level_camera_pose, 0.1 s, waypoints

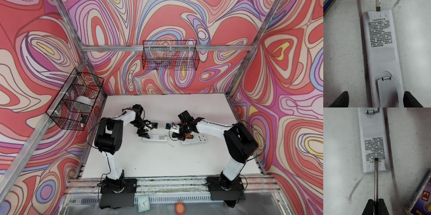R 75 826 428, -55 83 8, 15 0 99, 4. L -93 840 457, 49 87 -8, -16 0 -99, 63. Camera 891, -1 77 64, 100 1 0
R519707357445583508515500599004 L477710364549587492484500401063

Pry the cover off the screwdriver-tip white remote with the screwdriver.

R519707357445583508516501599000 L477711363549587491484499401064
